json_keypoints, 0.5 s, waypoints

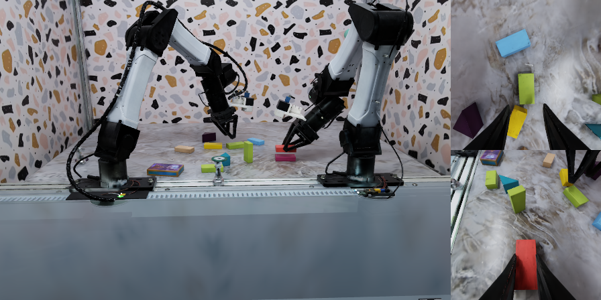R 197 -160 46, 6 70 -71, 100 -8 1, 29. L 337 5 53, 11 -32 -94, -94 -34 1, 50. Camera -866 68 347, 96 -4 -28, -4 -100 0
{"right": {"points": [189.9, -244.7, 130.7, 172.9, -158.2, 45.7, 221.3, -162.0, 46.0]}, "left": {"points": [324.2, 43.8, 166.1, 304.3, -6.9, 53.6, 370.1, 16.6, 53.1]}}

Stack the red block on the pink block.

{"right": {"points": [191.1, -244.5, 118.4, 187.6, -159.2, 33.5, 207.5, -160.8, 33.4]}, "left": {"points": [325.5, 40.5, 139.0, 305.5, -10.1, 26.4, 371.7, 13.5, 26.0]}}
